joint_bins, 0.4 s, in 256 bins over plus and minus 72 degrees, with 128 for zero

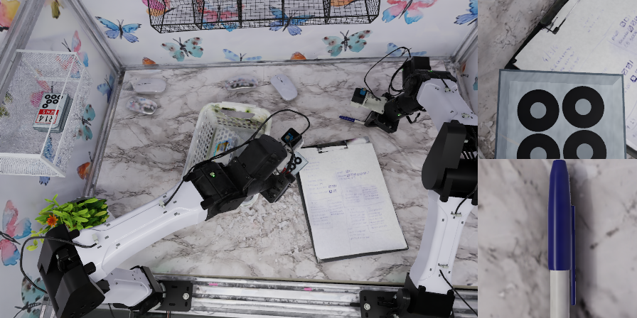R joints -5 141 116 -58 -24 -73, 499 -280 19, 14 41 -90, 94 -35 -1, 8. L joints -53 89 71 -32 -6 -5, 273 -17 192, 47 -44 -76, -70 -71 -2, 57. Camera 0 -5 854, 41 12 -90, 5 -99 -11

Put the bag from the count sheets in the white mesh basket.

128 128 126 130 127 128 0 150 104 123 115 128 129 124
